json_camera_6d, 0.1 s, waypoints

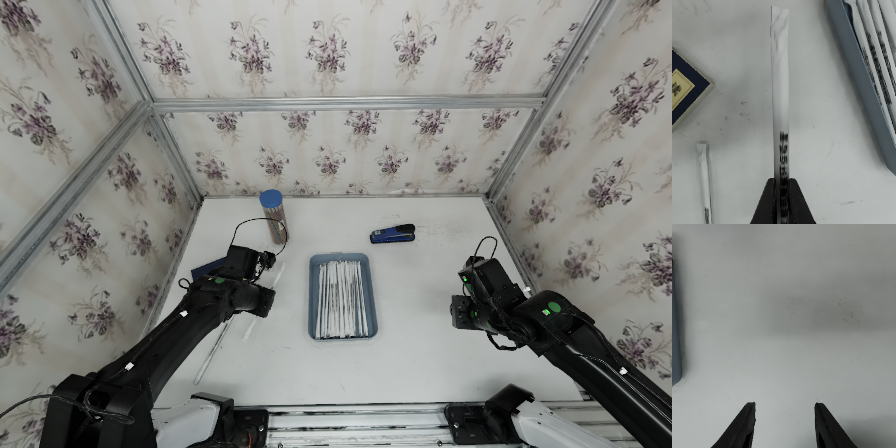R 292 198 649, 3 22 97, 100 5 -5, 40. L -190 199 745, 14 31 94, 94 25 -22, 7. Camera 789, 0 -65 -76
{"right": {"position": [0.292, 0.198, 0.649], "rotation": [0.063, -0.974, 0.219, 0.997, 0.054, -0.048], "gripper": 0.040}, "left": {"position": [-0.190, 0.199, 0.745], "rotation": [0.299, -0.920, 0.255, 0.944, 0.247, -0.218], "gripper": 0.007}}

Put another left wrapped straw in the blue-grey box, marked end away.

{"right": {"position": [0.293, 0.197, 0.649], "rotation": [0.070, -0.973, 0.219, 0.997, 0.059, -0.054], "gripper": 0.040}, "left": {"position": [-0.070, 0.179, 0.773], "rotation": [-0.030, -0.958, 0.286, 0.999, -0.025, 0.020], "gripper": 0.005}}
